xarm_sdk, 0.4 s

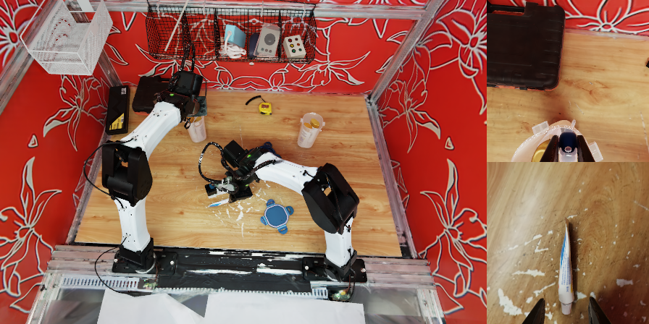R 224 44 45, -15 39 -91, 92 39 1, 39. L 523 184 157, 63 4 -77, 9 -100 2, 15. Camera -112 -10 908, 48 1 -88, 4 -100 1
right.set_servo_cartesian([223.9, 43.6, 44.9, 179.3, -24.8, 113.0])
right.set_gripper_position(356)
left.set_servo_cartesian([523.2, 184.0, 157.2, 178.6, -39.5, 5.8])
left.set_gripper_position(138)

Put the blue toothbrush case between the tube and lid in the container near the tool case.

right.set_servo_cartesian([224.4, 44.4, 34.2, 179.3, -25.2, 114.0])
right.set_gripper_position(344)
left.set_servo_cartesian([520.9, 187.3, 160.3, 177.7, -42.3, 6.4])
left.set_gripper_position(0)
